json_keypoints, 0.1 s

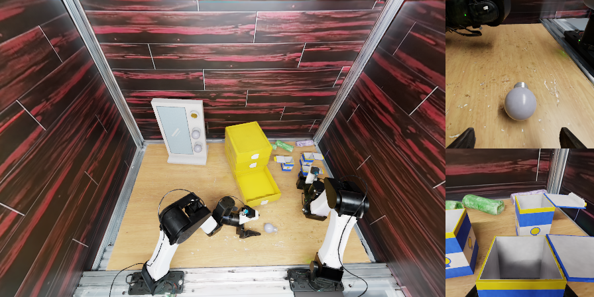R 462 -404 53, 96 -20 -19, -21 -98 0, 49. L 204 -105 46, -10 -95 -28, -99 11 1, 76. Camera -76 60 882, 66 -2 -75, -2 -100 1
{"right": {"points": [347.1, -379.5, 76.4, 469.4, -370.1, 53.2, 455.1, -437.6, 53.5]}, "left": {"points": [216.2, 9.9, 79.7, 156.0, -99.5, 46.4, 251.5, -109.6, 45.6]}}

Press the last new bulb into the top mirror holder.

{"right": {"points": [338.4, -374.5, 65.9, 460.4, -365.5, 41.9, 446.5, -431.6, 41.4]}, "left": {"points": [216.3, 9.9, 79.9, 155.9, -99.5, 46.5, 251.9, -109.7, 45.7]}}
